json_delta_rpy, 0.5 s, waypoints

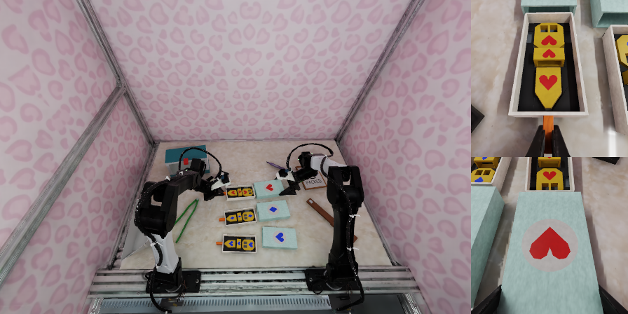R 403 -158 27, -11 78 -62, 99 15 0, 80. L 360 132 45, 10 -66 -74, -99 -15 0, 9. Camera -112 66 893, 64 0 -77, -1 -100 0

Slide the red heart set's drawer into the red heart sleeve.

{"right": {"position": {"x": 0.1, "y": -0.4, "z": -0.1}, "grip": 0.42}, "left": {"position": {"x": 2.9, "y": -10.5, "z": 0.4}, "rotation": {"roll": 0.5, "pitch": 0.1, "yaw": 0.0}, "grip": 0.00}}
